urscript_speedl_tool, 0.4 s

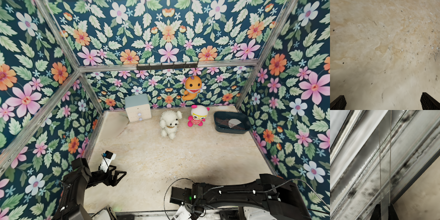R 83 807 89, -11 99 -9, -62 1 78, 9. L -267 733 252, 58 66 47, 80 -38 -46, 91. Camera 824, -2 73 69, 100 3 0

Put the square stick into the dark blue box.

speedl(in_tool([-0.063, 0.048, -0.022, -0.02, 0.00, -0.01]), a=5) # right
rq_move(255) # right
speedl(in_tool([0.000, 0.000, 0.000, 0.00, 0.00, 0.00]), a=5) # left
rq_move(1) # left
